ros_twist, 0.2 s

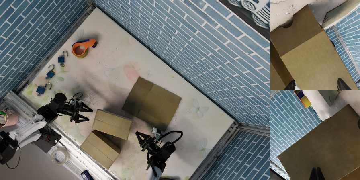R 341 -132 111, 9 99 -14, -59 -6 -80, 0. L 253 147 116, 36 -87 -34, 85 16 49, 59. Camera 445 -27 1355, 6 5 -100, 62 -79 0

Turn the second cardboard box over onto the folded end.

right_twist: {linear: {x: 0.000, y: 0.000, z: 0.000}, angular: {x: 0.00, y: 0.00, z: 0.00}}
right_gripper: {position: 0.000}
left_twist: {linear: {x: 0.011, y: -0.003, z: 0.000}, angular: {x: 0.02, y: 0.00, z: 0.02}}
left_gripper: {position: 0.060}
